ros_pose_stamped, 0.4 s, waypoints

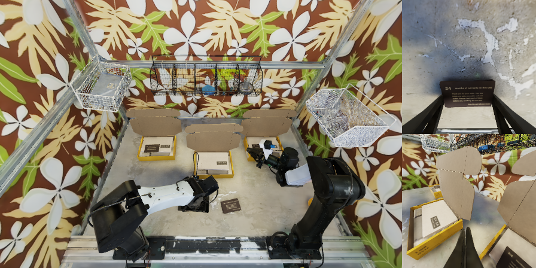R 403 -185 117, 60 79 -11, 80 -61 1, 0. L 160 94 19, 8 2 -100, -6 -100 -3, 81. Camera -50 64 802, 63 0 -77, 0 -100 0
right_pose: {position: {x: 0.4027, y: -0.1853, z: 0.1165}, orientation: {x: -0.666, y: -0.332, z: -0.600, w: 0.295}}
right_gripper: {position: 0.0000}
left_pose: {position: {x: 0.1600, y: 0.0939, z: 0.0192}, orientation: {x: -0.999, y: 0.030, z: -0.041, w: 0.012}}
left_gripper: {position: 0.0814}

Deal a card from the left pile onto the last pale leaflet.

right_pose: {position: {x: 0.4032, y: -0.1858, z: 0.1163}, orientation: {x: -0.665, y: -0.331, z: -0.602, w: 0.293}}
left_pose: {position: {x: 0.1609, y: 0.0893, z: 0.0346}, orientation: {x: -0.999, y: 0.024, z: -0.040, w: 0.000}}
left_gripper: {position: 0.0717}
